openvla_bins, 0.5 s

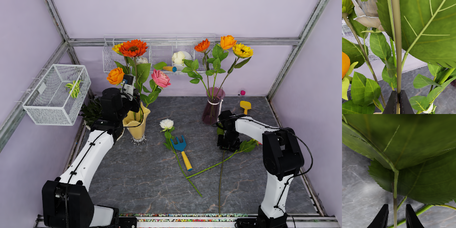R 276 189 978, 0 65 76, 97 19 -16, 27. L -148 -95 802, 27 -60 76, 95 30 -10, 1. Camera 889, 0 -64 -77

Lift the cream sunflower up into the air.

129 127 129 129 129 127 0 128 130 131 127 127 129 0
